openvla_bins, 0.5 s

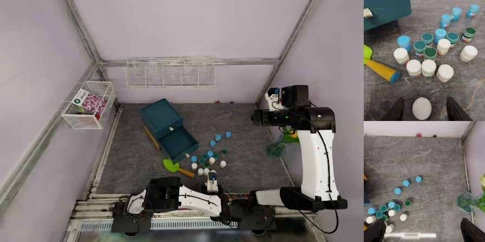R 359 -14 656, -2 -1 100, 100 -2 2, 89. L 138 320 769, -1 -29 96, 100 -2 0, 53. Camera 891, 1 -62 -78

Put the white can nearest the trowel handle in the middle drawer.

128 128 128 128 128 128 255 125 146 149 129 126 129 156
